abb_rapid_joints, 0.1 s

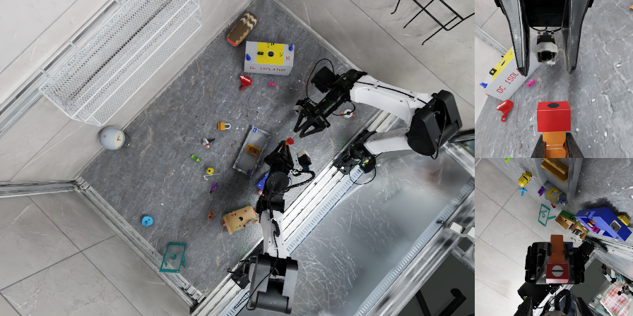R joints -5 88 48 -58 -72 40, 233 -168 151, 5 95 -31, -76 -17 -63, 35. L joints -56 102 40 44 8 42, 239 -101 119, 41 -86 -31, -78 -15 -61, 15. Camera 289 91 928, 5 -5 -100, -73 -68 0
T_ROB_R: MoveAbsJ [-5.4,87.7,47.8,-58.2,-71.9,39.9], vmax, fine, tool0;
T_ROB_R: g_MoveTo 35.0;
T_ROB_L: MoveAbsJ [-56.3,101.5,39.6,44.0,7.8,42.3], vmax, fine, tool0;
T_ROB_L: g_MoveTo 15.2;

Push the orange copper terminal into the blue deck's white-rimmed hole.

T_ROB_R: MoveAbsJ [-1.9,84.2,42.7,-41.7,-72.0,56.0], vmax, fine, tool0;
T_ROB_R: g_MoveTo 34.4;
T_ROB_L: g_MoveTo 0.0;
